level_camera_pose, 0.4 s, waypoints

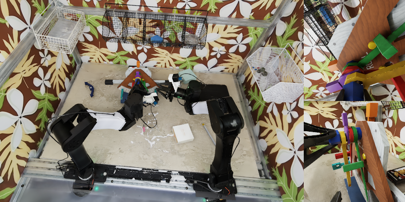R 57 700 576, -95 -3 30, 30 8 95, 34. L -54 652 565, -2 -1 100, -45 89 0, 23. Camera 876, 2 82 57, 100 -3 0
R514675394405497530530508595034 L486663391498499600455589500023

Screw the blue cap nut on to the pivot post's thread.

R514675394405497530529508595033 L486663391498500600455590500044
